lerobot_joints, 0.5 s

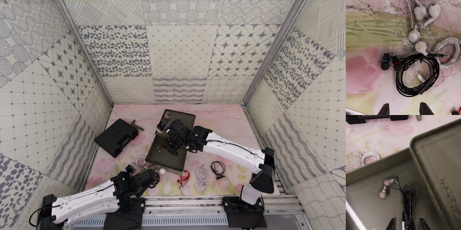R joints 61 100 97 -50 7 8, 243 82 233, 37 45 -81, 77 -64 0, 24. L joints -63 40 25 -58 -16 -105, 99 201 65, 35 -14 -93, 63 -70 34, 32. Camera -101 57 878, 64 0 -77, -1 -100 0
{"right_j1.pos": 60.5, "right_j2.pos": 100.0, "right_j3.pos": 96.6, "right_j4.pos": -50.5, "right_j5.pos": 6.7, "right_j6.pos": 7.8, "right_grip.pos": 26, "left_j1.pos": -63.5, "left_j2.pos": 39.9, "left_j3.pos": 25.5, "left_j4.pos": -58.5, "left_j5.pos": -16.3, "left_j6.pos": -105.0, "left_grip.pos": 35}

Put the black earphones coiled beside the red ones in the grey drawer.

{"right_j1.pos": 60.5, "right_j2.pos": 100.8, "right_j3.pos": 102.1, "right_j4.pos": -56.1, "right_j5.pos": 6.8, "right_j6.pos": 7.9, "right_grip.pos": 26, "left_j1.pos": -63.4, "left_j2.pos": 39.9, "left_j3.pos": 25.5, "left_j4.pos": -58.5, "left_j5.pos": -16.3, "left_j6.pos": -105.0, "left_grip.pos": 34}
